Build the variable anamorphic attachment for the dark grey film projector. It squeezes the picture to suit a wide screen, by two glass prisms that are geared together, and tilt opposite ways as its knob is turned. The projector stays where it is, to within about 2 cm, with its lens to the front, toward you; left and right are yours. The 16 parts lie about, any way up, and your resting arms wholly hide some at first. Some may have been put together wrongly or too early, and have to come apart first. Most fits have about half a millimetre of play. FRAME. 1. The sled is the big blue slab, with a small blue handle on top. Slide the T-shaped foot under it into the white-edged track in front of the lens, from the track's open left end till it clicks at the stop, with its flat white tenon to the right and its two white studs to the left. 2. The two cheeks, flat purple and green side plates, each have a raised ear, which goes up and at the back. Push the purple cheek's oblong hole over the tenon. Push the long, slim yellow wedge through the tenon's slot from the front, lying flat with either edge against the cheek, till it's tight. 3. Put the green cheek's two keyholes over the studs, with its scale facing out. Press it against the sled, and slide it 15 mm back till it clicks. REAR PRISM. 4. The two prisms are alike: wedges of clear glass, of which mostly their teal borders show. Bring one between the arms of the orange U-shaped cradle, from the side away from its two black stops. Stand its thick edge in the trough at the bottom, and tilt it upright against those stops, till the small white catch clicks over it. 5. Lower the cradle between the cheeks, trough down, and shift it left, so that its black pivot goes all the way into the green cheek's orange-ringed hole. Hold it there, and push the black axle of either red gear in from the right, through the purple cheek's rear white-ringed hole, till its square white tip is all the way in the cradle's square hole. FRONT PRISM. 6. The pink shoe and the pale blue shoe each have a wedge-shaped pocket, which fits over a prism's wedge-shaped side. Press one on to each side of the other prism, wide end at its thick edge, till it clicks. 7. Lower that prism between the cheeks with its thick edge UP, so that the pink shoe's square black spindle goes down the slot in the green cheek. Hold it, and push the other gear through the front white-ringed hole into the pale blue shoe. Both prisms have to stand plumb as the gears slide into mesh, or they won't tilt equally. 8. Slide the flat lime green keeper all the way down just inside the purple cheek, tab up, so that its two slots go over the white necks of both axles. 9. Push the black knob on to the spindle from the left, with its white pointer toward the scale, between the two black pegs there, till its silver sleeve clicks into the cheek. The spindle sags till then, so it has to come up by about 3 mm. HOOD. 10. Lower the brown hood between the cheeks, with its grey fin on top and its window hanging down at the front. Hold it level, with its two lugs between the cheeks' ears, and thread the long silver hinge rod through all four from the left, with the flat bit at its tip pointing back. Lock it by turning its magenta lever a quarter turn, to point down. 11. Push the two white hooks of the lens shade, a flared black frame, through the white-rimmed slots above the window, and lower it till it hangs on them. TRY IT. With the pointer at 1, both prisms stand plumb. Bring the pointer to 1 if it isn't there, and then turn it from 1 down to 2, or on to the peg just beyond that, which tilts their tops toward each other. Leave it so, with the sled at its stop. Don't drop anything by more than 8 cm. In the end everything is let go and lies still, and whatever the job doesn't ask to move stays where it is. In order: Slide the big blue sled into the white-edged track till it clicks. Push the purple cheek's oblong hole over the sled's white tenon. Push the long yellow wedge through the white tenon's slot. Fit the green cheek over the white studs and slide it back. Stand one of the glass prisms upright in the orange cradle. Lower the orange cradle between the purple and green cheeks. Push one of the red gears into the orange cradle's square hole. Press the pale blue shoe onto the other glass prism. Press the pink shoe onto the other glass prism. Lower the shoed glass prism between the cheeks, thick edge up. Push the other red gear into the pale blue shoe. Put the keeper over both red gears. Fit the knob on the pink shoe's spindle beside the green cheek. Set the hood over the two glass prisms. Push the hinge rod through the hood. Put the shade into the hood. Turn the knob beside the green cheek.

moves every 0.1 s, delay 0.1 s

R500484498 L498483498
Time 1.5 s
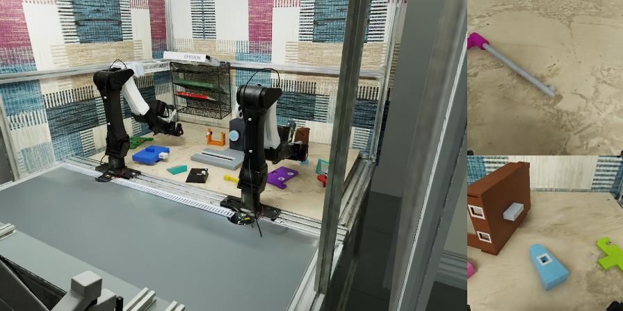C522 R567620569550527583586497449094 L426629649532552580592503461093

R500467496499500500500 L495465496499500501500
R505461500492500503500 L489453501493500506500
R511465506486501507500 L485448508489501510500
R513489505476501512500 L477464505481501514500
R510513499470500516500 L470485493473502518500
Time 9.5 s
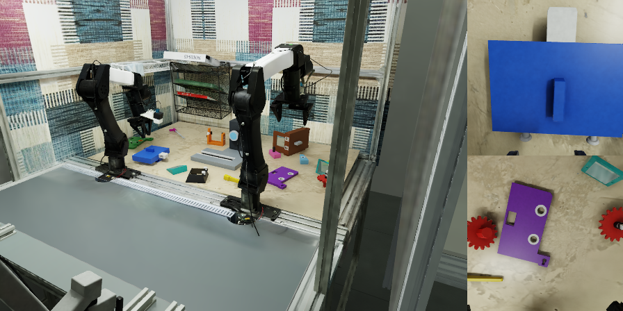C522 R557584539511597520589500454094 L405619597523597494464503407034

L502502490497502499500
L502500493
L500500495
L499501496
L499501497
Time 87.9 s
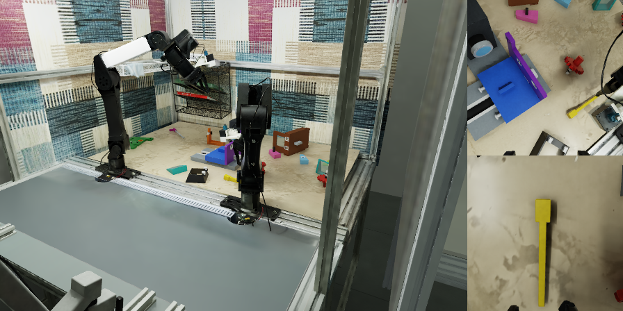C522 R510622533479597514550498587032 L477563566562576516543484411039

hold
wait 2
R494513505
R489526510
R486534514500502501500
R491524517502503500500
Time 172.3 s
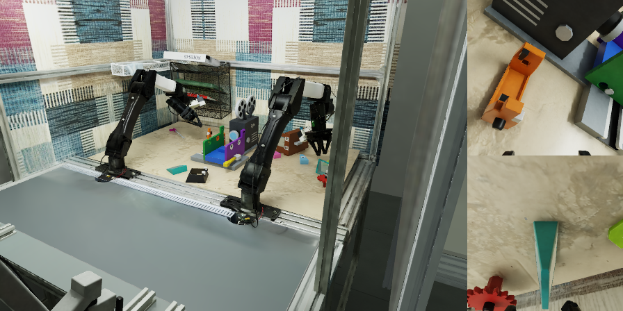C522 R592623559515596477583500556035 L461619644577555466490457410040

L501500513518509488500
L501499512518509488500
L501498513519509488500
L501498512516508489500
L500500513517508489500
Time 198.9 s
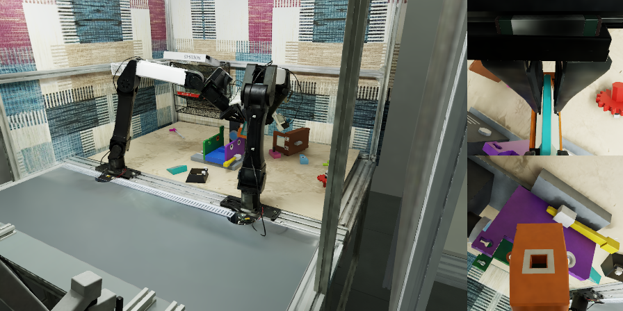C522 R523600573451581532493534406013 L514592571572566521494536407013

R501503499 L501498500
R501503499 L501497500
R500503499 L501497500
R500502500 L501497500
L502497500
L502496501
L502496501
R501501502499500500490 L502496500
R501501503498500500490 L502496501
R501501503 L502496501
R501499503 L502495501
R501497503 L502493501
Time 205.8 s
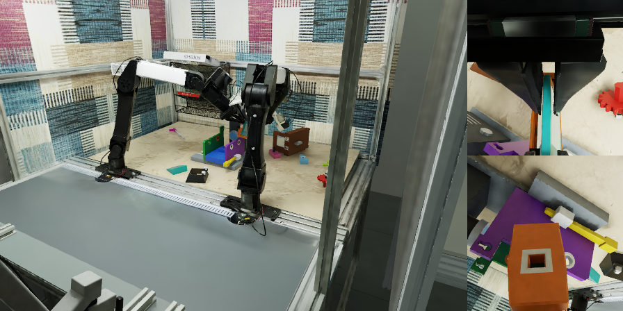C522 R524600574452582531493531405013 L514592571572566521494537407013

R500496492507501501490
R499497495509500501490 L498501503
R499497496507499501490 L498501504
R499497497506499501490 L498501504
R499497497504499501490 L498501504
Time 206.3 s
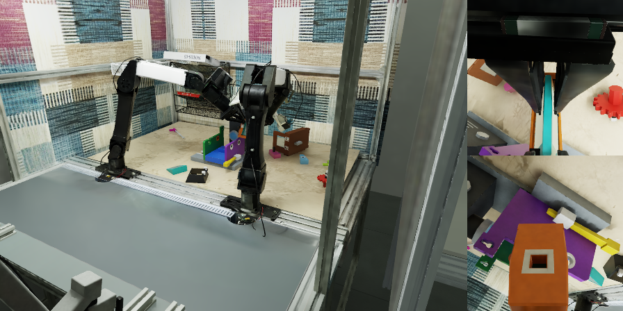C522 R524600572453580536490536407013 L515592570573565520493536407013

R499497497504498501490 L498501504
R499497497504498501490 L498501504
R499497497503498500490 L498501504
R499497497 L498501504
R498498497 L498502504
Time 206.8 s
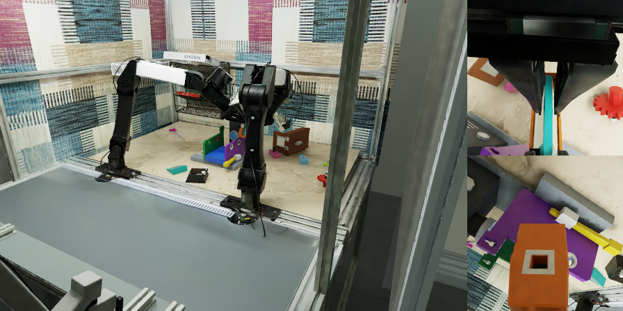C522 R524600572453579538490538408013 L515592570573565520493536407013

R498499497 L497503503
R498500497 L497504504
R498500497 L497504503
R498500497 L497504503
R498500497 L497504503
R497501497 L498504503
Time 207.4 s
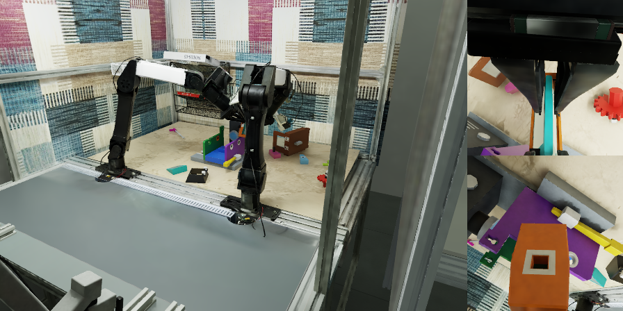C522 R524599572452579539491539409013 L515591570574565520493536407013

R496502497498498501490 L498504503
R496503498 L498504503
R496504498 L498504503
R496505499 L498504503
R495506499 L498504503
R495507500 L498504502
R496508500 L498504502
R497508501 L499503502
R497509501 L499503502
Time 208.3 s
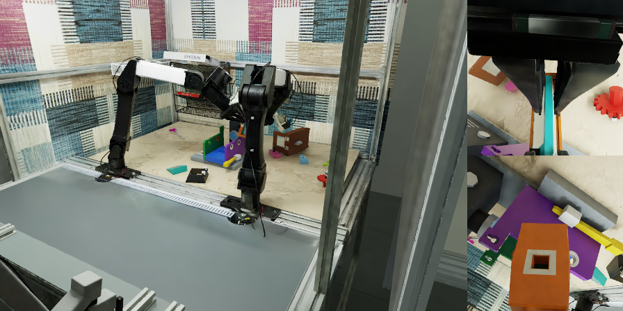C522 R524599572451578539491540409013 L514591570573565520493536407013

R498508501497500500490 L500502502
R498508500497500499490 L500502501
R499508500496500499490 L500502501
R499508500496500499490
R499508500496500499490
R499508500496500499490
R500507499496500499490
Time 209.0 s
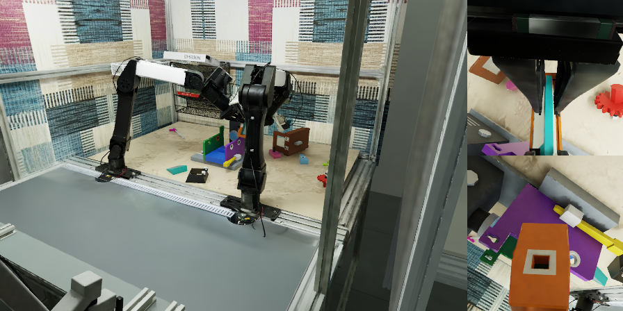C522 R523600573451578539491541409013 L514592570573566521494537407013

R500506499497500499490
R501504498 L502499499
R502503498 L502498499
R501502498 L502498499
R501502498 L502498499
R501502498 L502498499
R501502498 L502498499
R501501498 L502498499
R501501498 L502498499
R501501498 L502498500
R501501499 L502498500
L502497500
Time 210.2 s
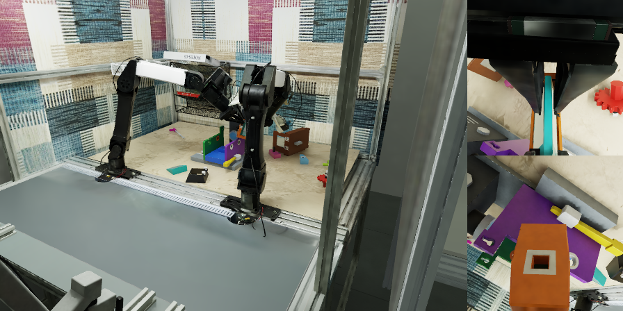C522 R523601573451578538491539408013 L514593571572566521493536407013

R502501499 L502497500
R503500499499500501490 L502497500
R503500499 L502497500
R502500499 L502497500
R501500499500499502490 L502497500
R501500499500499503490 L502497500
R501500499500499503490 L502497500
R501500500500499503490 L502497500
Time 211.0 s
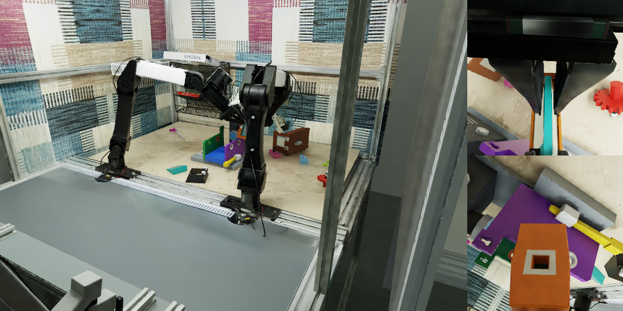C522 R523601573449578536492538408013 L514593570572566520493536407013

L502497501
L501498501
R500500500 L501498501
R499501501 L501498501
L501498501
L501498501
L501498501
L501499501
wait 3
R500500500
R501499499
R501498498
R501497498
R501496497
R501495497
R501495497
R501495497
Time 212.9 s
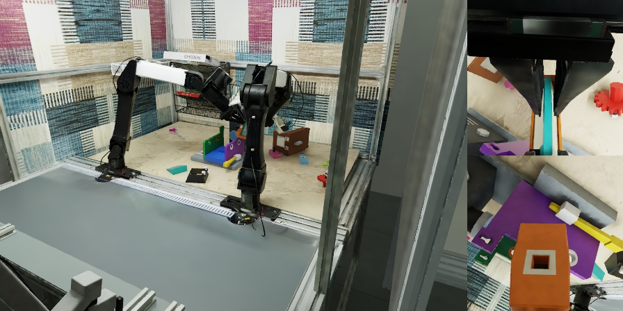C522 R523601573447577536492538408013 L514593570572566520493536407013

R501495498500500500514
R501495498500500500510
R501496499500500500507
R501496500 L498502500
R501498500 L497504501
L496505500
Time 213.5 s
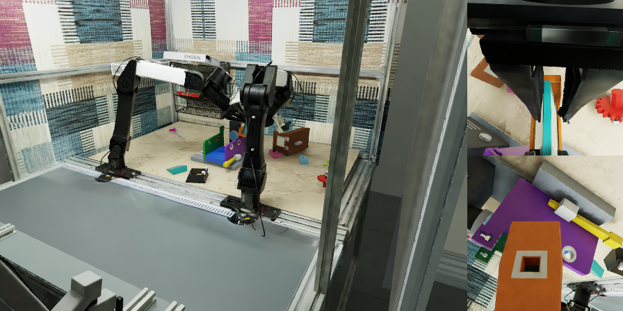C522 R523600572447577536491537408022 L515591570574564521494537407013

L496506500
L496506501
L496506500
L496506500
L496505501
L496506501
L496505501
L496505501
L497505501
L497505501
L497505500
L497505500
L497505501
L497505501
L497505500
L497504501
L498504501
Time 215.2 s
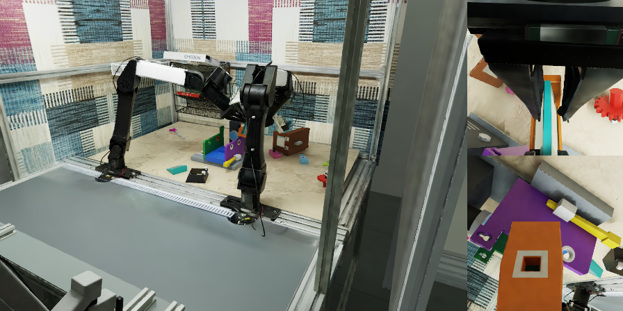C522 R523600572447577535491537407022 L515591570574564520493536407013

L498503501
L499502501
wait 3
R496498501
R493498501
R493498501
R492498501500500500500
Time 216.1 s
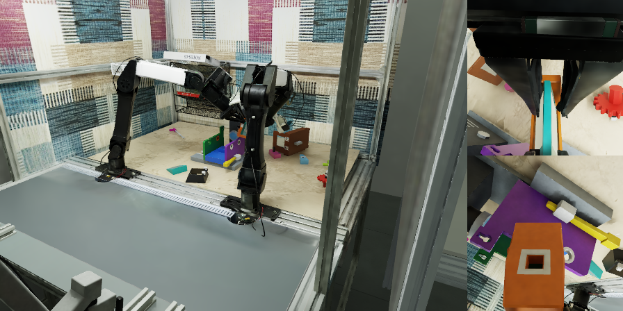C522 R523600572448578535492536407022 L514592570573565520493536407013

R490497500
R491497499
R492496498
R493496498
R493496497
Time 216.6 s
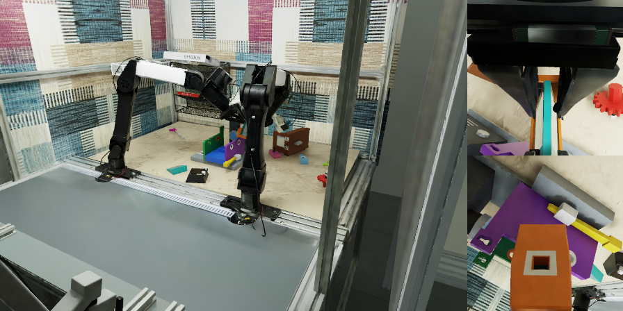C522 R523601573449579535492536407022 L514592570573566520493536407013

R493496497
R492496497
R493496497
R494496497
R495497496
R496498497
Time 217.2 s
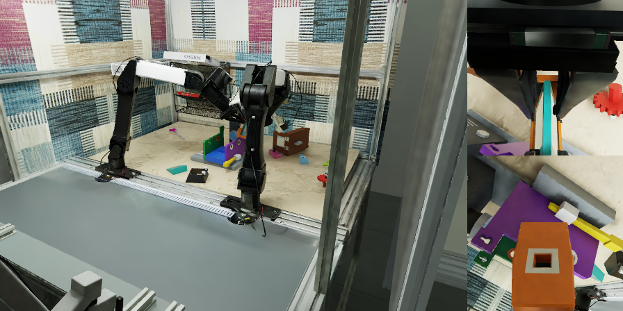C522 R522600573449579535492536407022 L514592570573566520493536407013

R496499497
R497499498
R497500498
R498499499
hold
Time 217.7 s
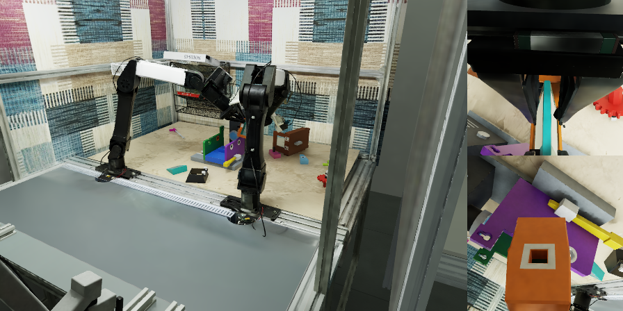C522 R521600573449578536492537407022 L514592570573565520493536407013

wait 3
R500499502
R501498504
R501498506
R501497507
R502497509
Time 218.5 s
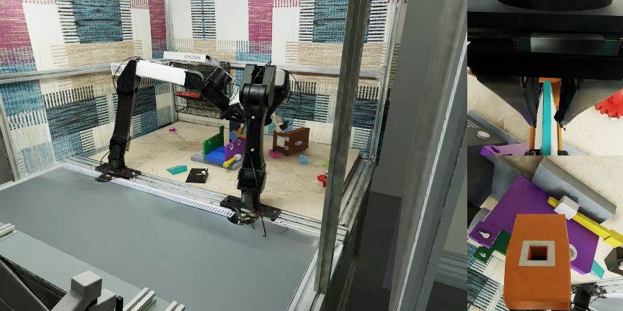C522 R521600573448578536492537407022 L514592570573565520493536407013

R502498509
R502500508
R502502507
R503504503
R504506500
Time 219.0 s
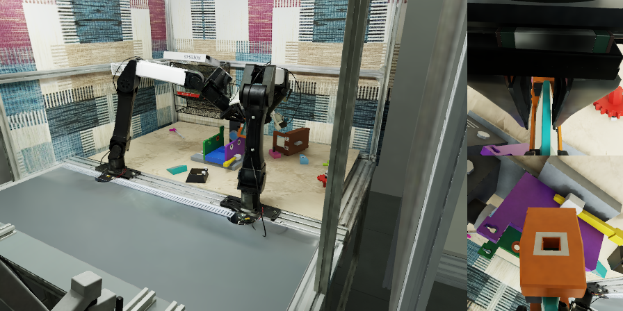C522 R521598573448577536492538408022 L514592570573565520493536407013

R505503498
R505501495
R512489490
R520476485
R518476489
R510485493
R501499495
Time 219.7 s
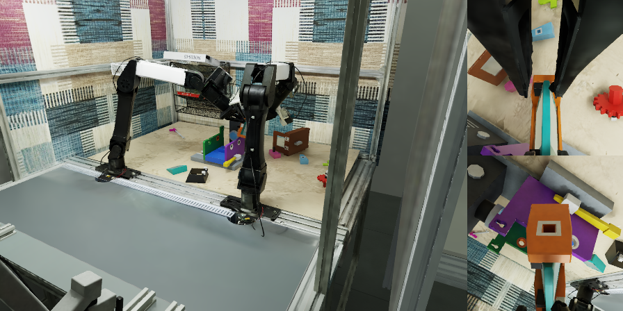C522 R526592570449578538490538408022 L514592570573565520493536407013

R500502497
R501502500
R502501501
R502501502
R502501502
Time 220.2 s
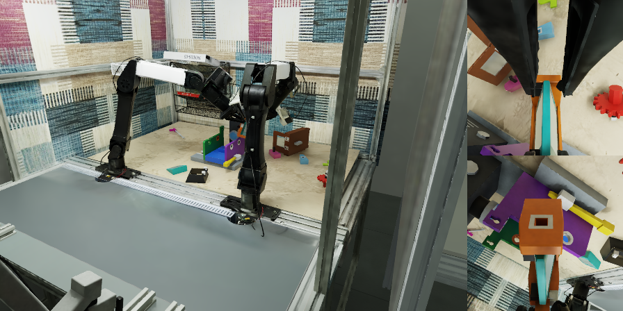C522 R526592569448578536491537407022 L514592570573565520493536407013

R502501503
R502501502
R501501502
hold
hold
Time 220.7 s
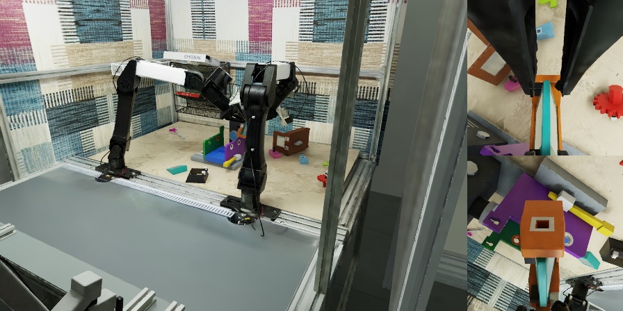C522 R526592569448578535492537407022 L514592570573565520493536407013

hold
L489496509497505502490
R500500500 L478493518495509504490
L473490520493511505490
R500503499502495497522 L465485520492512505490
R499507499503490494522 L461484512491515505490
R499509498504488492512 L461487503490517505490
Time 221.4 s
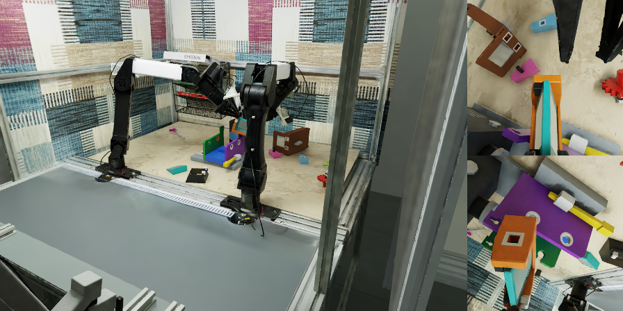C522 R526592569448578535494538408037 L507588579573568512487531406013

R500511498504486491500 L458487500489518504490
R501514497504484490500 L457487497487518504490
R501516495503484489500 L457488494487518503490
R502517494504482488500 L456486492485519501490
R501519493504480487500 L455484490483520498490
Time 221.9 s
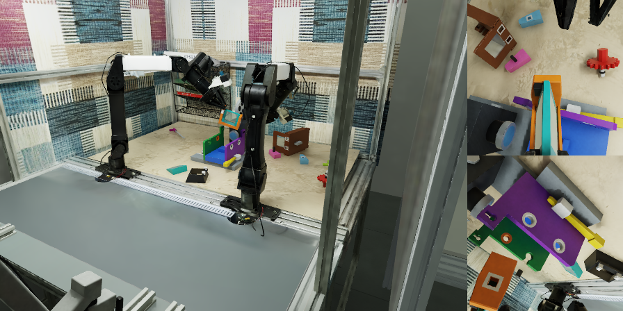C522 R526594569449580533512544411043 L493581585573569495474520406013

R501518494502484489500 L465487487485517498490
R501519493502482489500 L477498492484518495490
R502520494503480488500 L487510498482519492490
R502521493503479488500 L498524503482517492490
R502520493503480488500 L508533510484514492490
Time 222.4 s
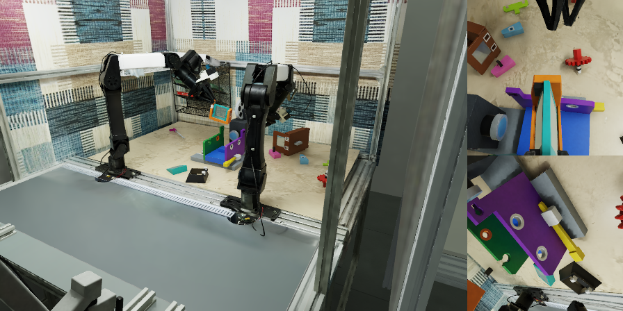C522 R526597568452583527535547419043 L482578589575561476462511408013

R502518493503481489500 L517534508487513492490
R503518494503482490500 L517533508488512491490
R503518494503482490500 L514532511489510490490
R502518494502482490500 L512530511490509490490
R502519493502480489500 L508520504491508493490
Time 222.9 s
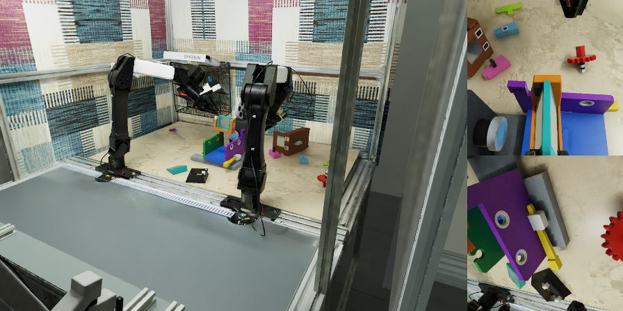C522 R526601567456587523556547432043 L487592598577554466457505410013

R502519493503477489500 L505509497492508495490
R503521492503475488500 L502500491493507496490
R503521491503474488500 L500498490492507496490
R503521491503473488500 L500499490492506498490
R503520491502473488500 L499500490492506499490
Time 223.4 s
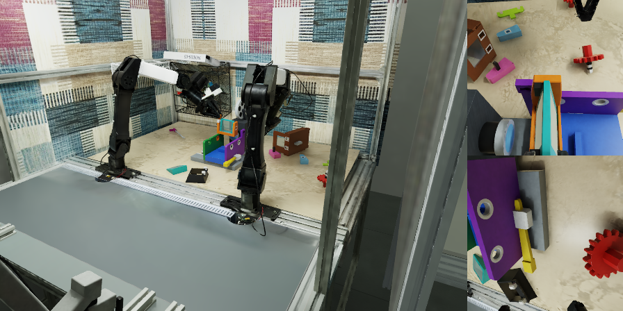C522 R527605566460590517577543453043 L489596600579550463454507411013

R503520491502473489500 L499502492492505499490
R503520491502472489500 L498501493493503500490
R503520490502472489500 L498498495495502500490
R503519490502472489500 L498497496497501500490
R503519490501472490500 L499497498
